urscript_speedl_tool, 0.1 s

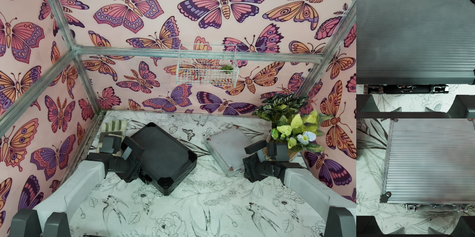R 325 759 392, -29 79 54, 89 2 46, 38. L -181 735 376, 42 81 41, 73 -4 -68, 38. Camera 822, 1 72 69, 100 -2 0

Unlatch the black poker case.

speedl(in_tool([0.014, 0.046, 0.036, 0.03, -0.02, -0.02]), a=5) # right
rq_move(127) # right
speedl(in_tool([0.033, -0.011, 0.032, -0.03, -0.66, 0.04]), a=5) # left
rq_move(115) # left
